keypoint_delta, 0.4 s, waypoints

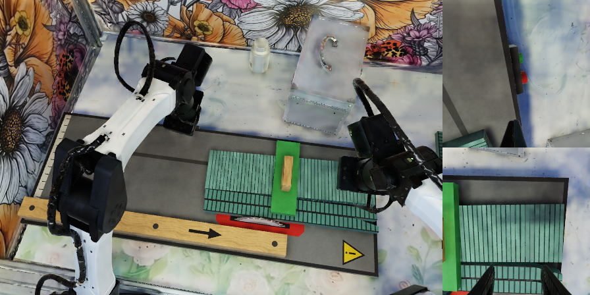R 268 749 301, 1 94 35, 99 3 -12, 47. L -94 780 463, 1 97 25, 29 -24 93, 0. Camera 896, -2 89 45, 100 2 0

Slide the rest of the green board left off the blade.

R434496512505497515513495507 L484533536502506479507502477
